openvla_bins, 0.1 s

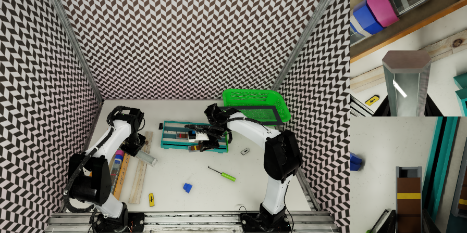R 129 151 874, -44 65 62, -13 -73 67, 30. L -185 168 840, -3 62 79, 50 -67 55, 37. Camera 883, 1 -63 -77

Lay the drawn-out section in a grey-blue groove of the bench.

131 120 134 128 132 132 48 128 128 128 128 128 128 68
